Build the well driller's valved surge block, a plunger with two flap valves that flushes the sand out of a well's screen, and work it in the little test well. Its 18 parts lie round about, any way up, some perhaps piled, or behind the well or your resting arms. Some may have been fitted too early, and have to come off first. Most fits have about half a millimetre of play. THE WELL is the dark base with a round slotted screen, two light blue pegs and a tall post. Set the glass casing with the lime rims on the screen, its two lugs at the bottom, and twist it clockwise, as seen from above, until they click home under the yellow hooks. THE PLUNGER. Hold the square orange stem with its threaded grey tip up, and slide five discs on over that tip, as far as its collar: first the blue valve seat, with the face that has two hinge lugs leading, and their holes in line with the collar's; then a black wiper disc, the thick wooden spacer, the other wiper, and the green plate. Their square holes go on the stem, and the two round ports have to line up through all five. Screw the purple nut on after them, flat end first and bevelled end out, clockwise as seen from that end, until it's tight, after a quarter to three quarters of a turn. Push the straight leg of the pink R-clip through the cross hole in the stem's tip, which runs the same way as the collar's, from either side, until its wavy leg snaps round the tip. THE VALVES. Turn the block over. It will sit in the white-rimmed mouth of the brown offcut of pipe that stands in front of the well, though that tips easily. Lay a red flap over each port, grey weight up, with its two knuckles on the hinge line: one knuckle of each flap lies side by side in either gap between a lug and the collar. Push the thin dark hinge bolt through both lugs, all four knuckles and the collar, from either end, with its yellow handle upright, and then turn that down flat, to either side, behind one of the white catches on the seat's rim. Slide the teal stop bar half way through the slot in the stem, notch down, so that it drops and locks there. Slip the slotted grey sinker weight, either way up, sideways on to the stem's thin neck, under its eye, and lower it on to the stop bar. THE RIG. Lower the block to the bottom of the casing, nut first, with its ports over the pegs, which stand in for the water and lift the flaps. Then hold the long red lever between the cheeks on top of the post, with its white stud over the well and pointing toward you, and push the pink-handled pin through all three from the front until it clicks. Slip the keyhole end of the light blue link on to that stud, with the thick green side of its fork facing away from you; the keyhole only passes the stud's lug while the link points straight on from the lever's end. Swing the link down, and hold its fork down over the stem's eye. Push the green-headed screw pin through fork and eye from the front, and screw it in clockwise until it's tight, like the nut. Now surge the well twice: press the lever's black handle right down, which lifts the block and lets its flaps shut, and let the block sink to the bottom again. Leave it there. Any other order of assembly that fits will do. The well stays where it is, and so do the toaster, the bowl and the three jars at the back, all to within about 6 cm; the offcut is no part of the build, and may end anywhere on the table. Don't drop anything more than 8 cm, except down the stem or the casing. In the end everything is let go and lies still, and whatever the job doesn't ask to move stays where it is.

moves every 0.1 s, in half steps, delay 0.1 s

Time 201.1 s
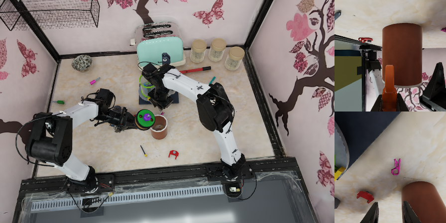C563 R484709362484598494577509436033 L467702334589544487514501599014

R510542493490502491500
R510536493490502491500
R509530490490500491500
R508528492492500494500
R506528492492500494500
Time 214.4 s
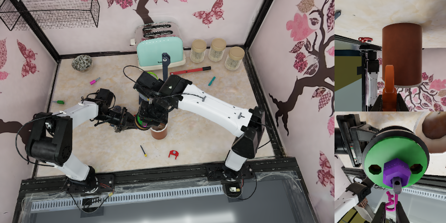C563 R474671323454588490589544489015 L467702334589544487514501599014

R500502494
R502502500
R504502508
R505502512
R504502508
R502502506
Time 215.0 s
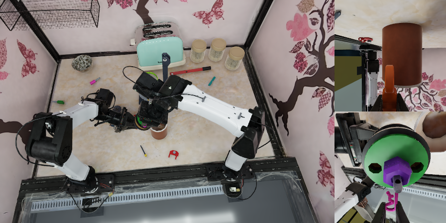C563 R474671323454588490589544488015 L467702334589544487514501599014

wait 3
R500502502
R500502504
R500502506
R500502508
R500502508
R500500508
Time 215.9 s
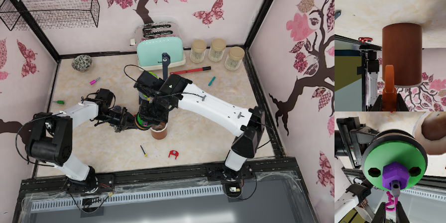C563 R475671324455589490589544488015 L467702334589544487514501599014

R500498506
R500498506
R500496506
R500496506
R500498506
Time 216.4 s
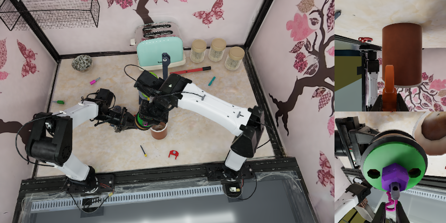C563 R475671324455588489589544488015 L467702334589544487514501599014

R500498504
R500498504
R500498504
R498498504
R498498502
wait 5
R498498494
R497500486
R495498478
R495498476
R497498474
R503500476
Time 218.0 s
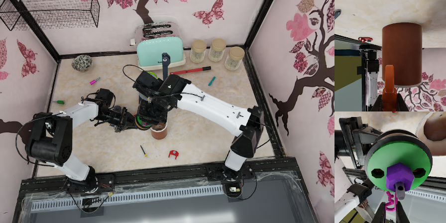C563 R473671324454588491588545489015 L467702334589544487514501599014

R507500478
R513500485
R515502489
R514502493
R514500497
R514502495
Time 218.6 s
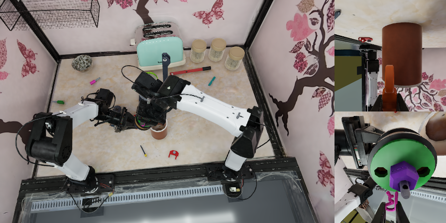C563 R473671324453588492588546489015 L467702334589544487514501599014

R512502493
R511502487
R509502484496496496490
R509502484496496496490
R509502484
R509500486
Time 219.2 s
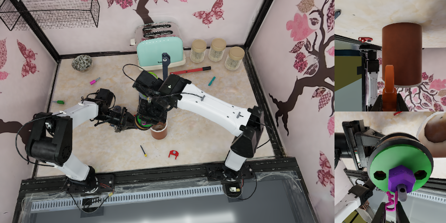C563 R473671325454588492588545488015 L467702334589544487514501599014

R509500490
R508500492
R506500494
R500498496
R498496498
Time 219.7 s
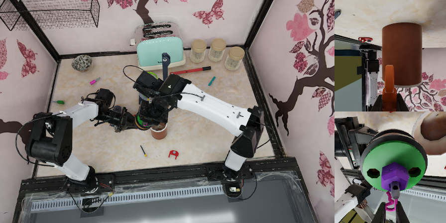C563 R475671324456589490589543488015 L467702334589544487514501599014

R498496500
R498496500
R498496500
R498496500
R498496500
R498496500
R498496500
hold
R496496492
R495494484
R495496484
R495498486
R496500492
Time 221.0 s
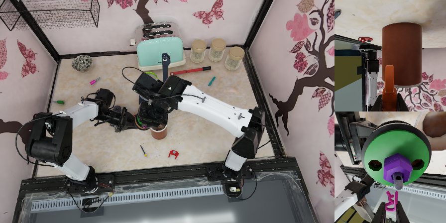C563 R474670322455589489589544490015 L467702334589544487514501599014

R498504502
R500504508
R501504516
R501504520
R501506516
R501508512
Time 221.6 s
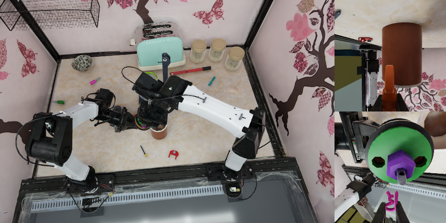C563 R474669322454588490588545489015 L467702334589544487514501599014

R502512508
R500512506
R500512506
R500512506
R500512506
R500512504
R500512502
R500510500
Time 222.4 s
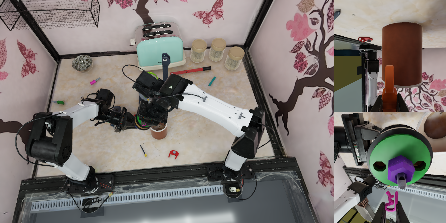C563 R474669323454588490589545489015 L467702334589544487514501599014

R502506500
R502504500
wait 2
R500504492
R501504486
R501506482
R503506486
R503504488
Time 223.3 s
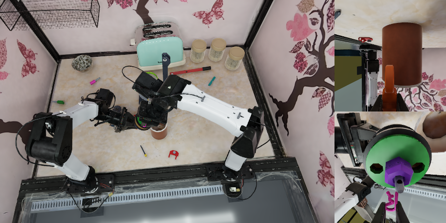C563 R474671323455589490589544489015 L467702334589544487514501599014

R502498496
R502496502
R504494508
R503494512
R501494510
R500494506
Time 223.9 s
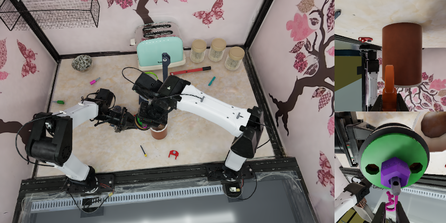C563 R474671323456589489589543488015 L467702334589544487514501599014

R498494502
R498494500
R498494500
R498494500
R498494500
R498494500
R498494500
R498496500
R498496500
R498496500
R498496500
R500496500
hold
R499496490
R497494484
R499494484
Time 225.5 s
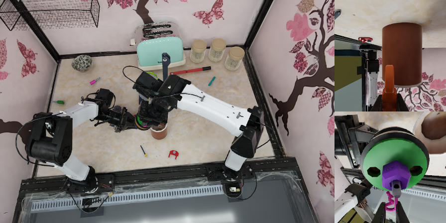C563 R474671323455589490589544489015 L467702334589544487514501599014

R501494486
R503496488
R504498498
R506500504
R507500510
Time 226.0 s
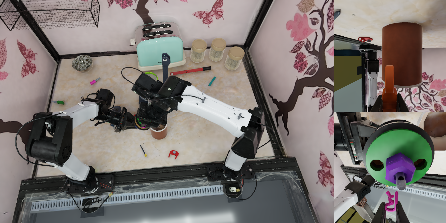C563 R474670322454588490589545490015 L467702334589544487514501599014

R507500516
R505500512
R506500508
R504504502
R504506500
R504504500
R504504500
R504506500
R504504500
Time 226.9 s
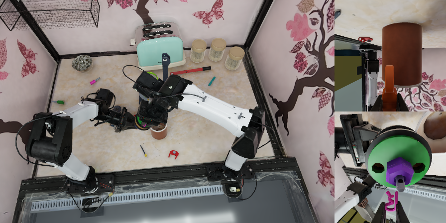C563 R474670323454588490589545489015 L467702334589544487514501599014

R502504500
hold
hold
hold
R498504502
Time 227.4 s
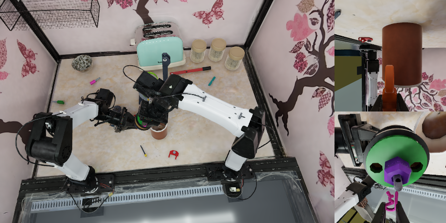C563 R474670323454588490589544489015 L467702334589544487514501599014

R496504494
R495506488
R495506486
R497506488
R497508488
R500508496
R502508504
R501508510
R501508512
R501508510
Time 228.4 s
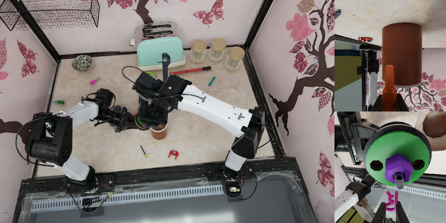C563 R474670323455589490589544489015 L467702334589544487514501599014

R500508506
R498506502
R498506500
R498506500
R498506500
R498506500
R498506500
R498504500
R500504500
R500504500
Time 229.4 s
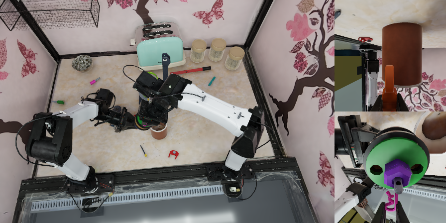C563 R474670324455589490589544489015 L467702334589544487514501599014

R500504500
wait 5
R502500502
hold
R502500506
R502500506
